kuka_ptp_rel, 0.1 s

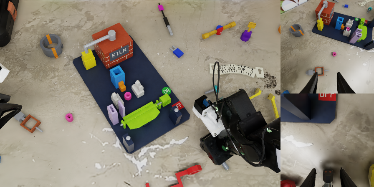R joints 27 74 34 -29 -1 -4, 223 -180 28, 29 18 -94, 53 -85 0, 43. L joints 14 59 50 -48 37 43, 262 267 185, 55 -48 -68, -65 -76 1, 33. Camera 11 17 709, 46 -3 -89, -3 -100 2

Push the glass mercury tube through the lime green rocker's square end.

R: PTP_REL {A1 -0.17, A2 -0.22, A3 -0.10, A4 0.09, A5 0.36, A6 0.09}
R: GRIP(42.4)
L: GRIP(33.7)
